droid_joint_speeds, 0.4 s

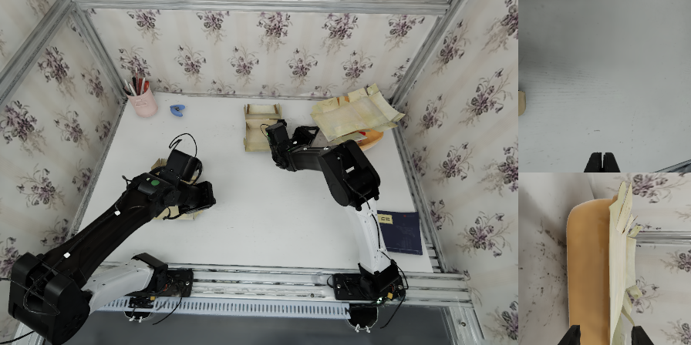R joints 31 135 83 8 73 -46, 501 -179 77, 69 -70 -19, 9 -17 98, 33. L joints -25 64 44 -45 16 -38, 209 152 115, 27 -41 -87, 9 -89 45, 0. Camera -118 15 832, 51 0 -86, 2 -100 1

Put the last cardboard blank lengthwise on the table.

[-0.11, 0.09, 0.06, 0.20, -0.07, -0.18, 0.61, 0.00, 0.00, 0.00, 0.00, 0.00, 0.00, 1.00]
